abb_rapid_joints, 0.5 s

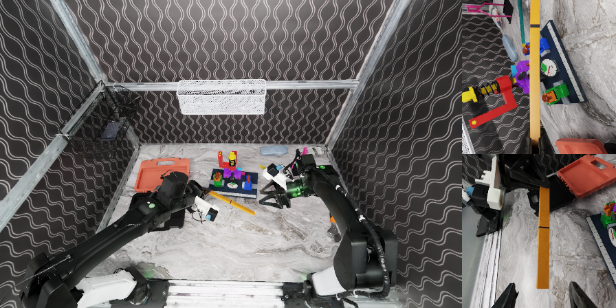R joints 5 88 72 -67 -63 -61, 272 -135 233, -1 89 -45, 94 -15 -32, 50. L joints -35 71 52 -17 5 95, 303 75 210, 60 -53 -60, -43 42 -80, 7. Camera -82 -44 870, 66 4 -75, 3 -100 -3
T_ROB_R: MoveAbsJ [4.6,87.8,72.4,-66.6,-63.0,-60.9], vmax, fine, tool0;
T_ROB_R: g_MoveTo 49.5;
T_ROB_L: MoveAbsJ [-35.4,70.9,52.0,-17.2,5.3,95.2], vmax, fine, tool0;
T_ROB_L: g_MoveTo 7.4;

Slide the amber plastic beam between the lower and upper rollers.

T_ROB_R: MoveAbsJ [5.2,88.7,71.8,-66.1,-63.9,-60.5], vmax, fine, tool0;
T_ROB_L: MoveAbsJ [-32.7,64.8,49.9,-11.5,7.9,98.7], vmax, fine, tool0;
T_ROB_L: g_MoveTo 0.0;
